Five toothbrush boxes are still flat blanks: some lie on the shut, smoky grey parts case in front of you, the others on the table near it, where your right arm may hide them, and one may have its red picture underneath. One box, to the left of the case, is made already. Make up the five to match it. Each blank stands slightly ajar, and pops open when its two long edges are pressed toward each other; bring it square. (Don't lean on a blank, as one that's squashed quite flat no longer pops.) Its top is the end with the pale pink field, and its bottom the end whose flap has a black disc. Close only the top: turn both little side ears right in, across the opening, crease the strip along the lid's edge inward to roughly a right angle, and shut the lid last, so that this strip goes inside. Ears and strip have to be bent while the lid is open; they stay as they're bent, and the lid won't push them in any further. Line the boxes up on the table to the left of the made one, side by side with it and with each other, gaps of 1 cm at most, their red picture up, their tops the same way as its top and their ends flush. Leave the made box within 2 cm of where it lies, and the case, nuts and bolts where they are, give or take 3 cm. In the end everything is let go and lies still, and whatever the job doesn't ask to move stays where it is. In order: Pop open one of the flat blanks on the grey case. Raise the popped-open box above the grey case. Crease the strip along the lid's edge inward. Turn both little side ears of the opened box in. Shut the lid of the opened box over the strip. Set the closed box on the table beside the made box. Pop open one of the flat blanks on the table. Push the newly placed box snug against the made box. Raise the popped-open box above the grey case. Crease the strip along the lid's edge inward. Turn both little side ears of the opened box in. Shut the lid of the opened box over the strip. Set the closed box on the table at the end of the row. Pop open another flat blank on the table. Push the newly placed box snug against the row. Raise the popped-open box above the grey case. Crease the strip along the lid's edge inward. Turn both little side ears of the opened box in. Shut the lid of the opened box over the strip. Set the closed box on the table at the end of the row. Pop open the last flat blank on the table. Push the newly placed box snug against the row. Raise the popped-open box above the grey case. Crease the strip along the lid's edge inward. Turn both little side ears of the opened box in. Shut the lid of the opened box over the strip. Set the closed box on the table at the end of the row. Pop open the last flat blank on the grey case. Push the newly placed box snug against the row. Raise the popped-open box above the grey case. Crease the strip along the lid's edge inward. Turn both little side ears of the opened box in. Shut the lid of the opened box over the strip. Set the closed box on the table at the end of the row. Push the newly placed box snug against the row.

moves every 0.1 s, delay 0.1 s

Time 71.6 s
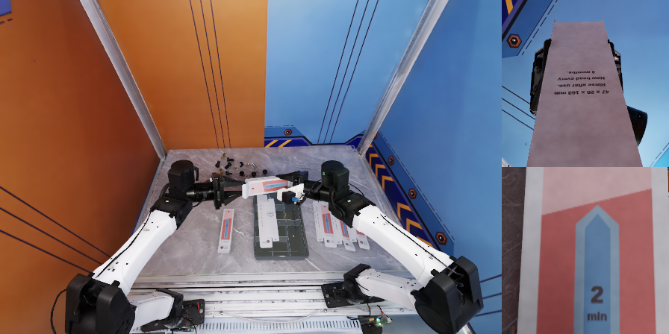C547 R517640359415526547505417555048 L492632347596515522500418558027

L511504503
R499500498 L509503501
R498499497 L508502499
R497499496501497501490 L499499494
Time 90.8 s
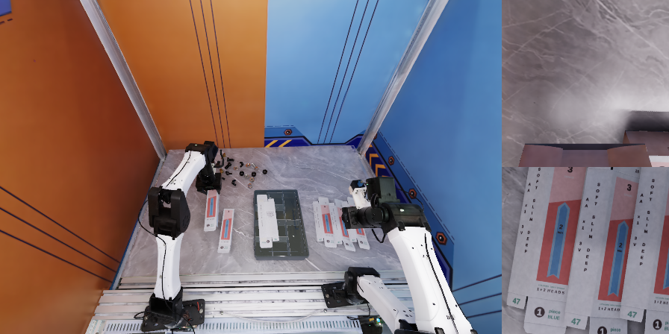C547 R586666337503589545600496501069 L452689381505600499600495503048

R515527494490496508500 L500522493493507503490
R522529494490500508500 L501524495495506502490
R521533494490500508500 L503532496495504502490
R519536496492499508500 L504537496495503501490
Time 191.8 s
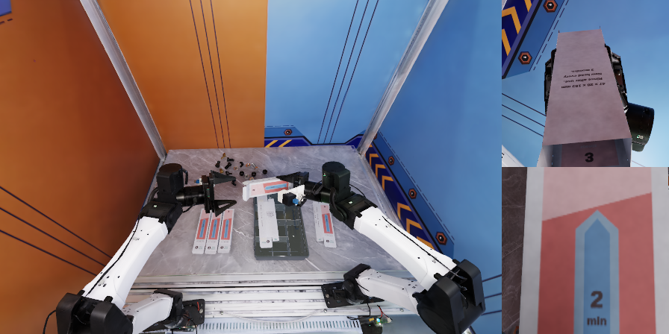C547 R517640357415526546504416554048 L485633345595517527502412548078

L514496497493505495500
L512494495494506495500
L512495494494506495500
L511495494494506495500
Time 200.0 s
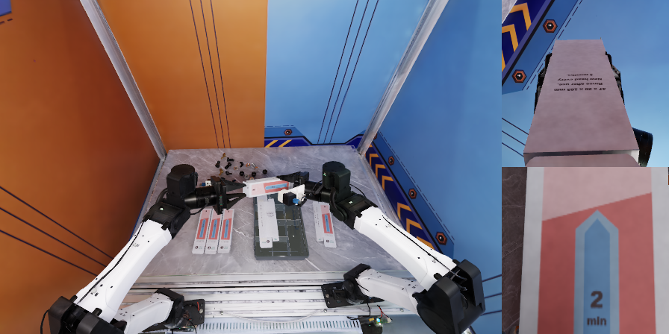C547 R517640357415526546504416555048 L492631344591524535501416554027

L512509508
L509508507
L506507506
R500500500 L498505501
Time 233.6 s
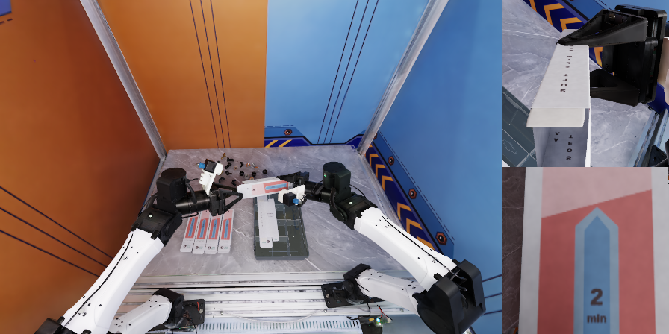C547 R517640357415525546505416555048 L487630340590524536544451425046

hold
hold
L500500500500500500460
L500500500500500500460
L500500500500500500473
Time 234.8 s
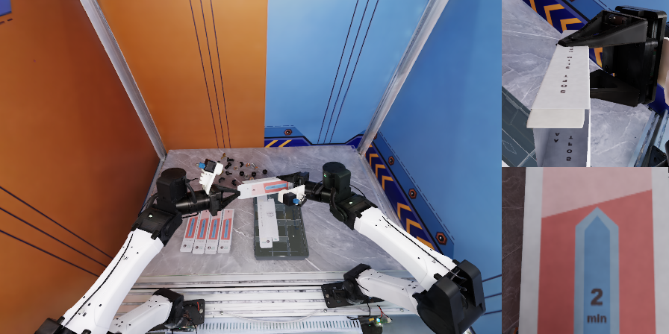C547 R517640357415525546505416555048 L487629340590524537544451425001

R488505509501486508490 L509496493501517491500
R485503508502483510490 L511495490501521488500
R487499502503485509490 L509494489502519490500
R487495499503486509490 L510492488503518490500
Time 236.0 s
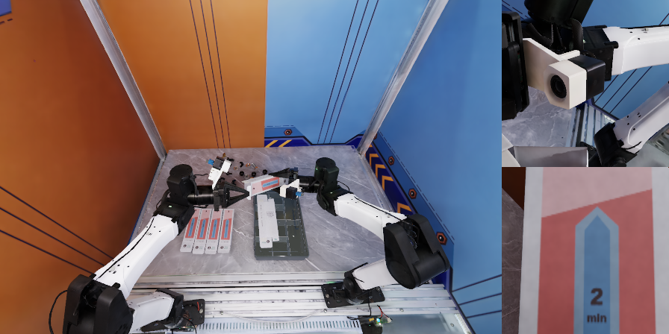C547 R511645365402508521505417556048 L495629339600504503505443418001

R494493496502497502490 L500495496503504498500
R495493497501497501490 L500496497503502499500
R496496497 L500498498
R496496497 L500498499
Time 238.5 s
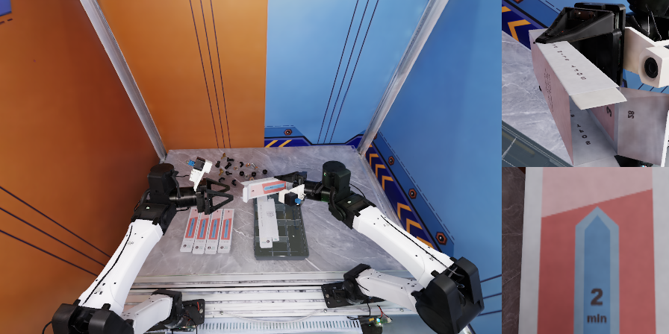C547 R515638356411522541505417556048 L481629341598512518522443421079

R507506508502506496490 L495500501425486485500
R505501505504503497490 L495498500421485482500
R504498505504502498490 L495498500419485481500
R503498503504502499490 L496498500418485481500
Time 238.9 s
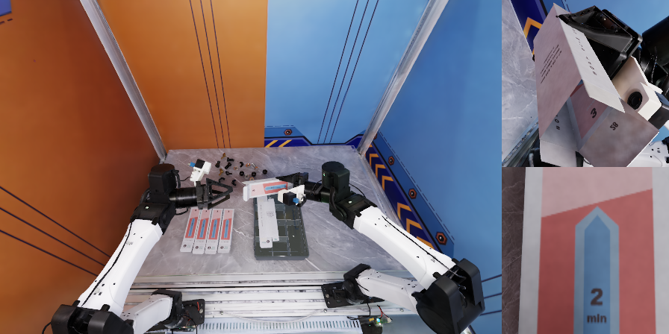C547 R517641357414527544504418557048 L481630341597514521519405475079

R502497502503501500490 L496497499418485481500
R501496501 L506499501439489486500
R501496501 L514500503460492491500
R500496500 L517500505478494495500
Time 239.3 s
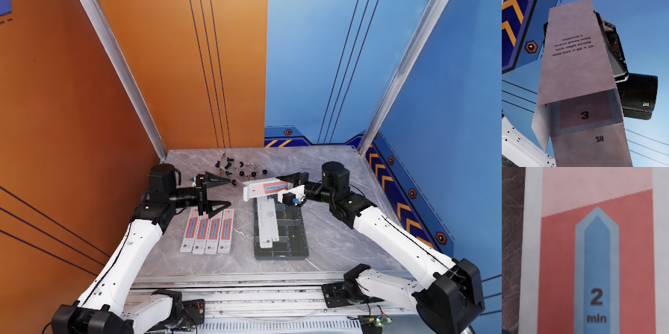C547 R517641357415527546504417556048 L481630340596515522505409541079

R500496500 L517502507487496497500
R500497499 L512506510491496499500
R500498500 L510508511492496499500
L508508509494496500500
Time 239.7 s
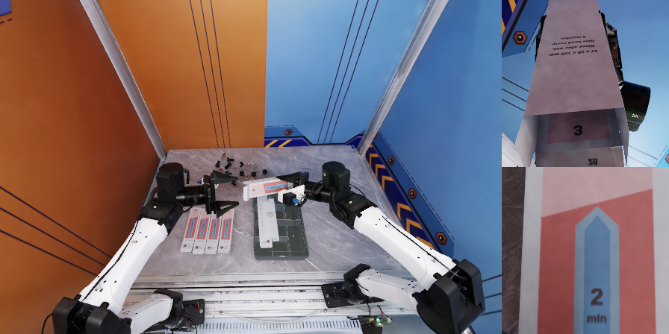C547 R517640357415526546504417555048 L487629341596515522502413550079

L507506507495497500500
L506507506495497500500
L506508506495497500500
L507508506495498500500
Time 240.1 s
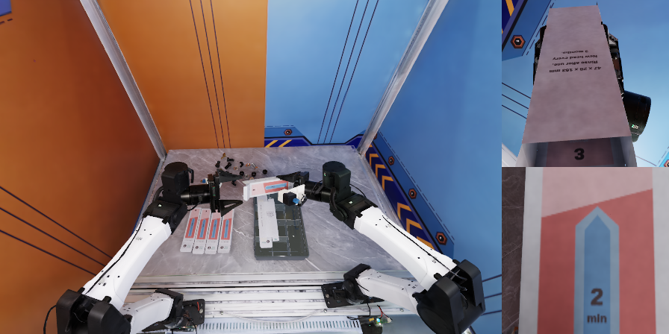C547 R517640358415526546504416554048 L490630343596515523502414550079

L505508505495498500500
L502508504494498500500
L500506503495498500500
L500506501495498500500
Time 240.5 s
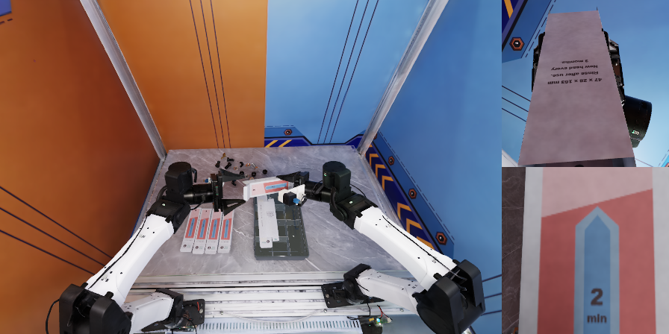C547 R517640357415525546504416554048 L492630344596515523501414551079

L500506501495498500500
L500506501494498500500
L499505501495499500500
L499503500497499500500
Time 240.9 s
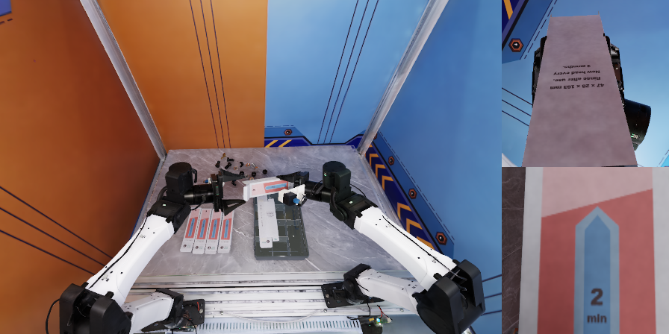C547 R517640357415525546504416554048 L492631344596515524501415552079

L500503500
L500503500
hold
hold
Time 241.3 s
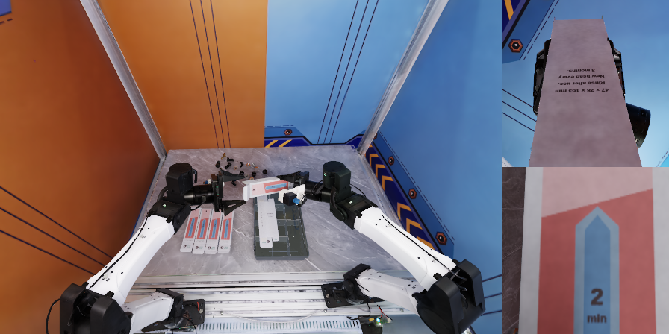C547 R517640357415525546504416554048 L492631344596516524500416554079

hold
L501500499500500500460
L503500498500500500460
L502499499500500500465
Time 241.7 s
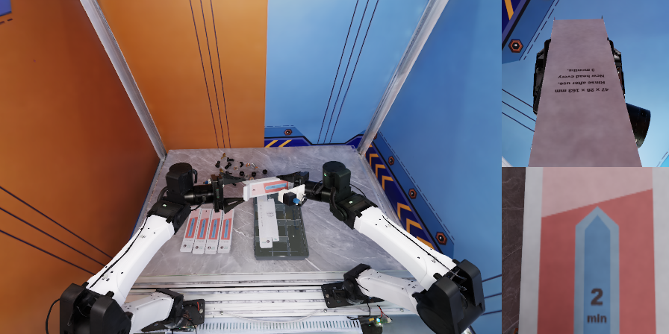C547 R517640357415526546504416555048 L492632344596516524500416554051

L502499499500501500486
L502499499500501500492
L504499500
L506500501
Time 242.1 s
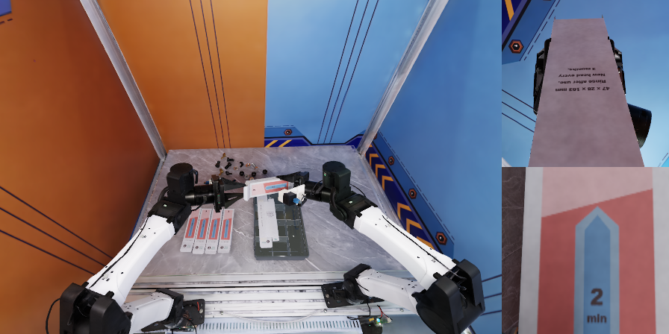C547 R517640358415526546504417555048 L492632344596516524500416554027

L509501503
L511501504
L512500505
L509499503
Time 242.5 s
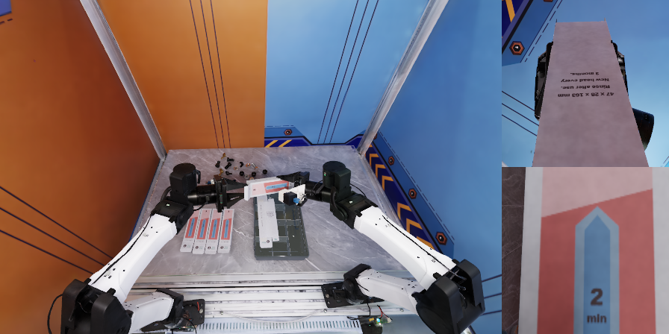C547 R518640358415526546504417555048 L494633345595517525500416555027

R498498498 L507498501
R497497497 L499495495
R497497497 L491493492
R497497497 L485491489
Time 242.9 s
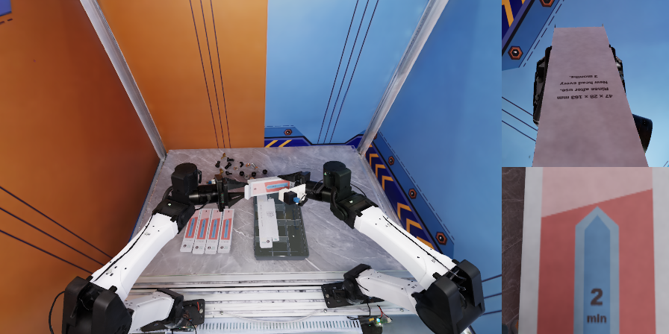C547 R519641358416527547505417556048 L494633346595517526500416555027

R497497497 L483490486501503499500
L482490487
R503502501 L488493489502503500500
R503503502 L490494490502502501500
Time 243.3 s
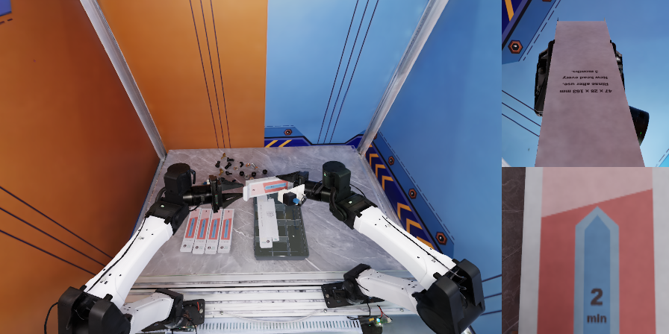C547 R517639357414524545504416554048 L490631344595516525500417556027

R503503502 L491495490501500501500
R503503501 L490492490
R502503501 L489490491503498501500
R502503500 L489492492503498502500
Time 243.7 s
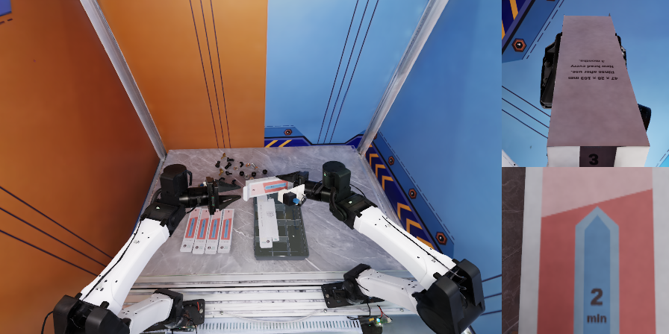C547 R517639357414525545504416554048 L488631342595517525500417556027

R501503500 L490493494502498502500
R501502500 L492494496502499501500
L494492497503499501500
L496491498504499500500
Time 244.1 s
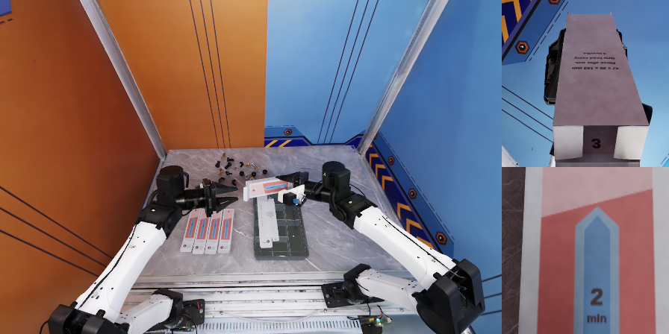C547 R517640357414526545504417555048 L486631340594519526501418557027

L496490498504500500500
L496490499504500500500
L497490499504500500500
L498490498504500500500
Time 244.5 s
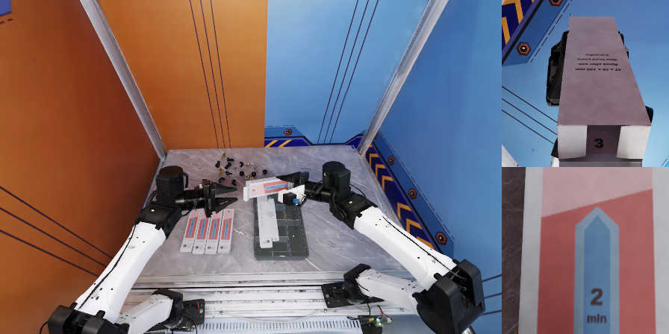C547 R517640357415526545504416555048 L485632340594520527501418557027

L499490498504500500500
L499493499
L499498500
hold
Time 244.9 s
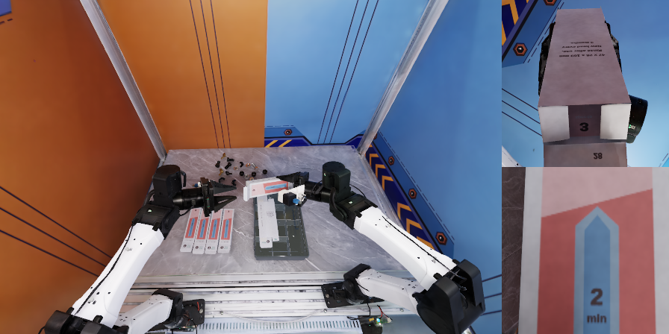C547 R517640357415526546504417555048 L485629340594519528501416554027

hold
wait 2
L499497493499497502500
L497494486499494504500
L503488479500491505500
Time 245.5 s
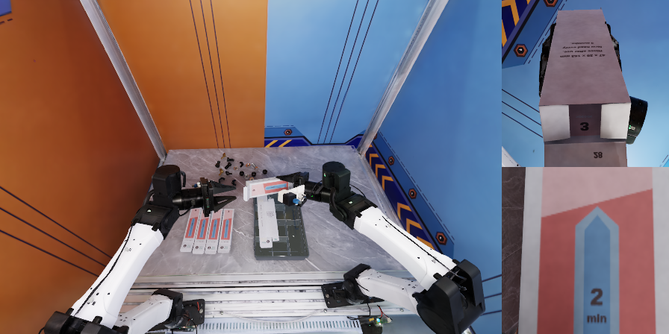C547 R517640357415526546504417555048 L484629339594520529501416555027

L510484476501490506500
L521489482499490506500
L525496493497488506500
L528506508496486506500
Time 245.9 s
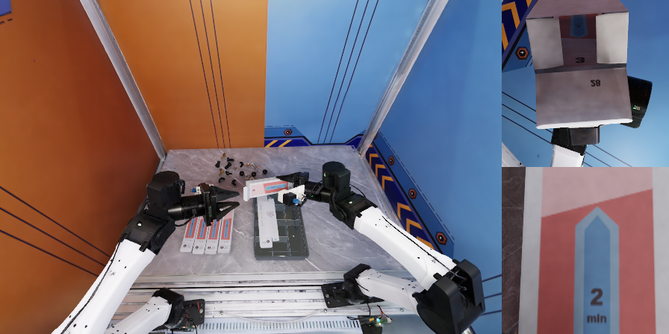C547 R517640357415526546504417555048 L489623329592523533503414551027

L528511518496485505500
L520512526497487503500
L512509528499489501500
L498503526501493498500
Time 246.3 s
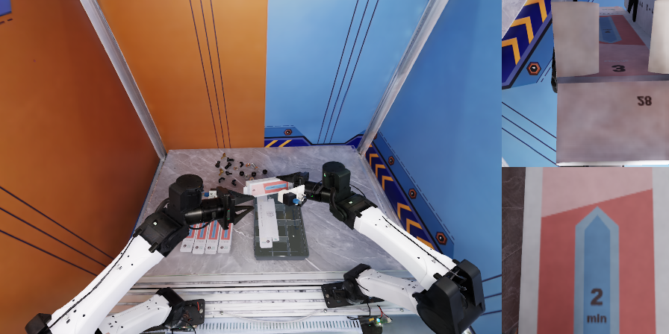C547 R517640357415526546504417555048 L498627330587531537506417555027

L490501523502496497500
L484503522502500496500
L485508519501503496500
L490513517501506496500
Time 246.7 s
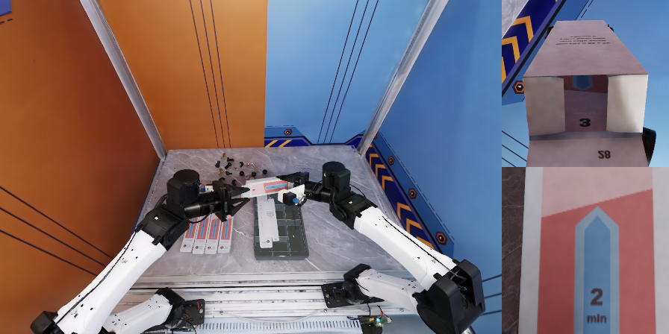C547 R517640358415526546505417555048 L494627338586528543501416555027

L496515515501508496500
L503513512501507497500
L507512511501506498500
L511510510501504499500
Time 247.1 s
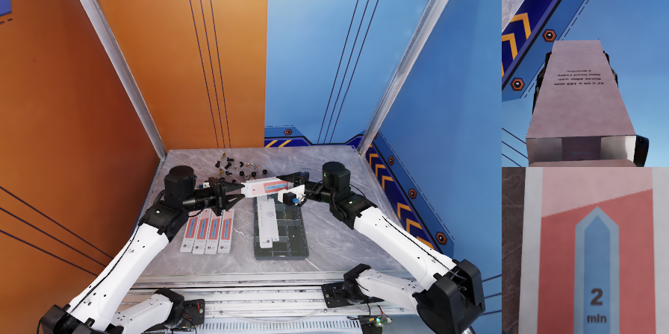C547 R517640358415526546505417555048 L492630342588526539500417555027

L512510509
L512508508
L511507507
L508506505
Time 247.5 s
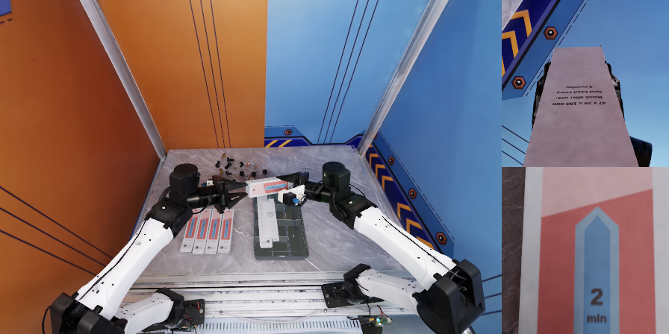C547 R517640357415526546504417555048 L493632345589525537501416555027

L506505504
L499503499
L492501496
R494505500498504500490 L480502494498497504500
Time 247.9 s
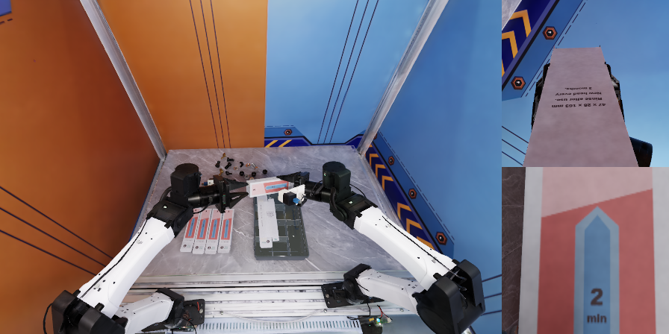C547 R518640358415526546505417555048 L494632345589525537501416554027

R488511501496509499490 L469504492496494509500
R481519502493516499490 L464509496493492514500
R480524507490522499490 L463510499492491518500
R481526512489527499490 L464516504491490521500
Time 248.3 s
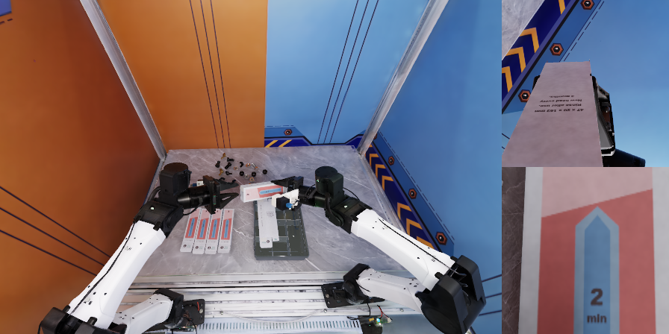C547 R511643354416528547504418558048 L485631345585532542503417556027

R482527516488530499490 L464524507490490524500
R481527517488531498490 L467532511489490526500
R481525517489532499490 L468536513490490527500
R480519518490532500490 L471536513492490527500
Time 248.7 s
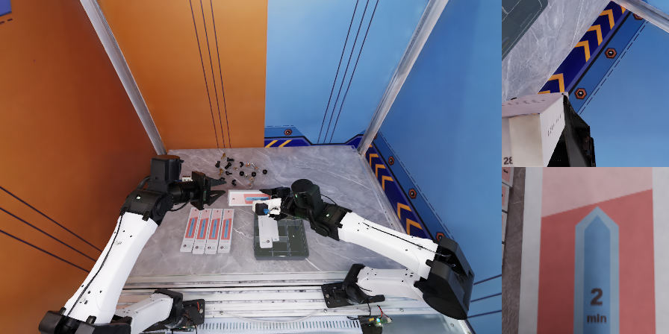C547 R502654352427539556511426566048 L475632348572550548514422561027

R478510518492532502490 L472535514494490528500
R477506517493532502490 L473533515496490528500
R477509514492531502490 L476531515498491528500
R488507513494526501490 L482524510499494521500
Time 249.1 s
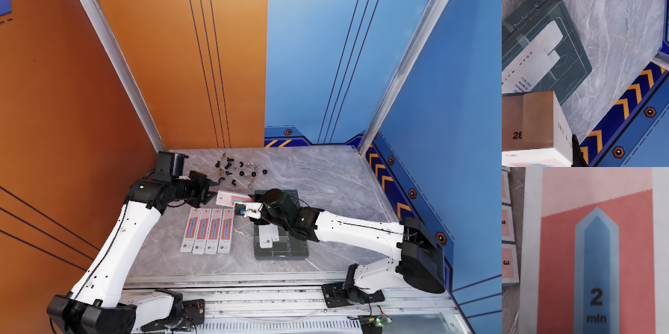C547 R491660353441547566524432569048 L467641352553568551526429566027

R492508512495524500490 L484520508500495519500
R493507511496522500490 L484516507501495518500
R489506509496520500490 L486516507501496517500
R490508506496517499490 L488516507500496515500
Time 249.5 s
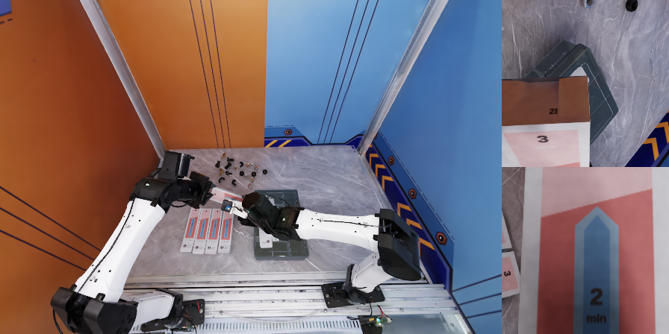C547 R485663355453551572536436568048 L463645355539574554535434566027

R495507506497515499490 L488515506500496513500
R497505507498513499490 L490514504500497512500
R497505506499512499490 L492514503500498510500
R496504506499511499490 L493514503499498510500
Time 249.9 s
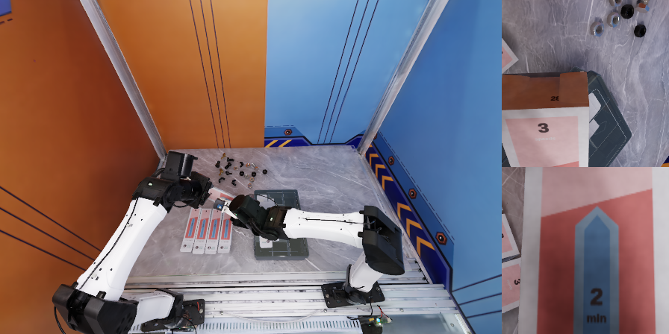C547 R481665355459554573542440568048 L460647356530576557540436565027

R496504505500511498490 L493515502499498509500
R496504505500510498490 L493516502499498509500
R498503505500509498490 L494516502499498508500
R501502505501508498490 L496514502499499506500
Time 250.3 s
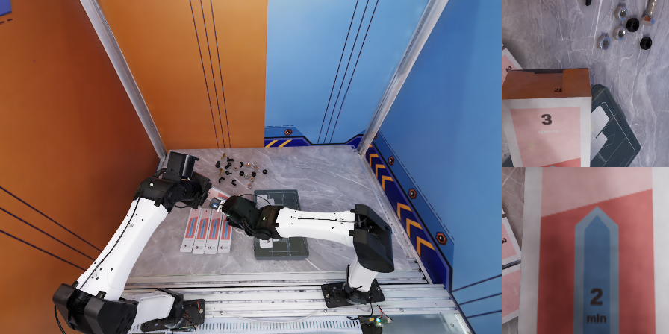C547 R478667355463556574545441567048 L458648356525578558543437565027

R502501505501507498490 L498511502499499505500
R502500505502506499490 L499509502499499504500
R502500504502506499490 L499509502499499503500
R502500504502505499490 L500509502499499503500
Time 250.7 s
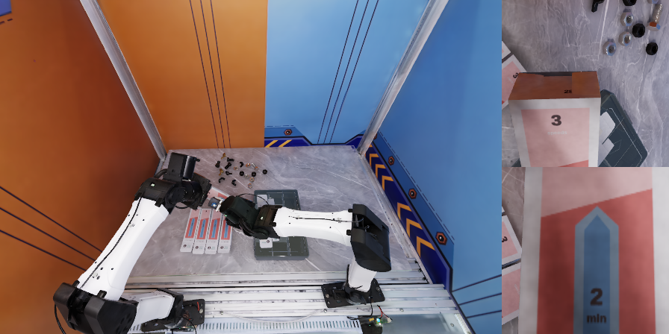C547 R478667355465557574546442567048 L458649356523578558544438565027

R502500504503505498490 L500509502
R501500504502504499490 L500507502
R501499503502503499490 L499503501
R501499502
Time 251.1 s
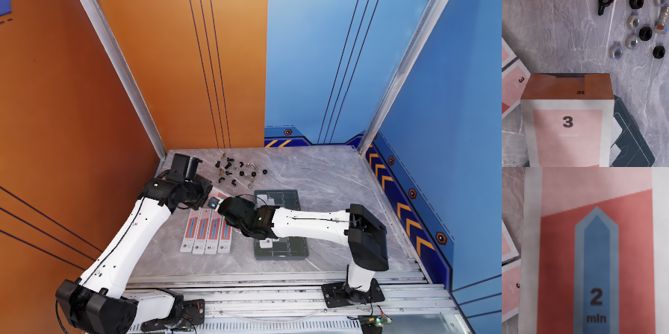C547 R478667356468557576548440565048 L458651357521579558545440566027

R501499501
hold
hold
hold
